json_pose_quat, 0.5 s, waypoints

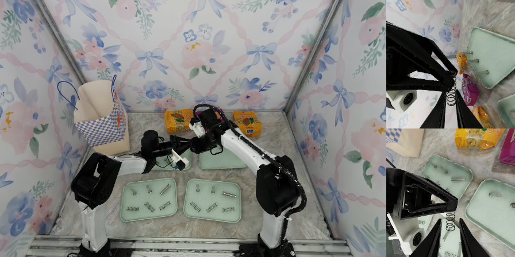R 387 -55 160, 27 47 -84, 47 -83 -31, 32. L 420 -33 155, 29 -95 -11, -1 11 -99, 16. Camera -103 -56 878, 64 1 -76, -3 -100 -3
{"right": {"position": [0.387, -0.055, 0.160], "rotation": [0.208, -0.936, -0.210, -0.190], "gripper": 0.032}, "left": {"position": [0.420, -0.033, 0.155], "rotation": [0.107, -0.104, 0.739, -0.658], "gripper": 0.016}}

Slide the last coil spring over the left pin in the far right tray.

{"right": {"position": [0.407, -0.052, 0.187], "rotation": [0.213, -0.935, -0.208, -0.192], "gripper": 0.033}, "left": {"position": [0.419, -0.033, 0.155], "rotation": [-0.195, -0.417, 0.619, -0.637], "gripper": 0.000}}
